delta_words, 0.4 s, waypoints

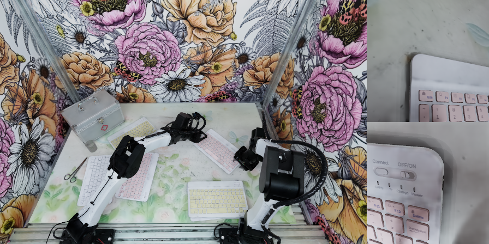R 264 857 467, -24 94 23, 65 33 -68, 39. L 100 854 634, 76 56 32, 60 -42 -68, 41. Camera 877, 0 76 65, 100 0 0

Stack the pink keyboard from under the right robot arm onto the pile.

R right 0 cw 1 open 1 L right 9 down 1 near 15 tipnear 2 cw 1 tipleft 1 close 1
